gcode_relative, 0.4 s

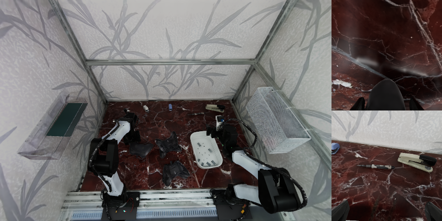R 392 -267 155, 93 8 -36, 12 -99 8, 93. L 319 267 56, 0 0 -100, 27 -96 -1, 54. Camera -82 64 912, 62 -2 -79, -2 -100 0

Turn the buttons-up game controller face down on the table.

T1 G91 G1 X-5.9 Y49.3 Z20.9 A10.6 B9.5 C8.9 S93.0
T2 G91 G1 X10.5 Y-21.0 Z55.1 A-6.9 B-13.7 C-0.2 S12.5
